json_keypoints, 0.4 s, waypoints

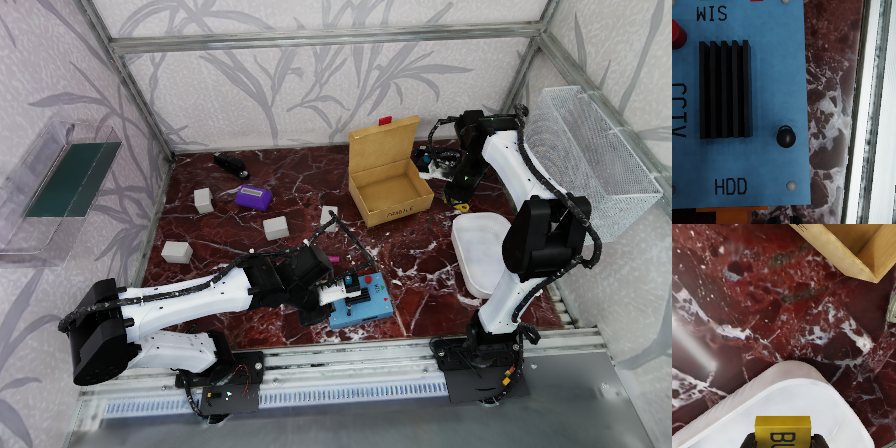R 341 -290 170, 12 4 -99, 82 -57 8, 22. L 98 40 102, 7 -48 -87, -99 -13 0, 6. Camera -199 32 872, 57 -2 -82, -6 -100 -2
{"right": {"points": [326.7, -294.3, 288.8, 324.0, -277.9, 168.2, 358.4, -301.9, 171.5]}, "left": {"points": [89.7, 98.4, 206.2, 84.8, 38.6, 101.5, 110.6, 42.1, 101.6]}}

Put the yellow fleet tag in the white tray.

{"right": {"points": [274.0, -375.1, 203.2, 269.0, -360.0, 82.8, 298.2, -382.3, 84.4]}, "left": {"points": [90.8, 98.1, 205.4, 87.4, 36.9, 101.4, 113.5, 40.8, 101.6]}}
